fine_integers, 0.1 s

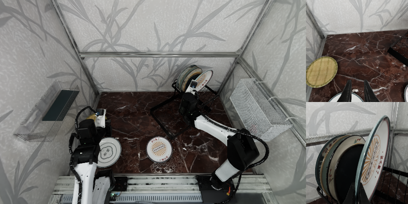R 466 -181 332, 93 -38 2, -37 -92 -10, 5. L 265 308 270, 89 -9 -46, -10 -100 0, 18. Camera -115 58 897, 64 0 -77, -1 -100 0
46606,-18089,33205,20063,-4962,20878,521,26460,30820,26984,26343,-1291,16098,1825

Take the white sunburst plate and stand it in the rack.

46700,-17863,30420,20036,-4615,20473,0,26460,30819,26977,26344,-1291,16096,1840
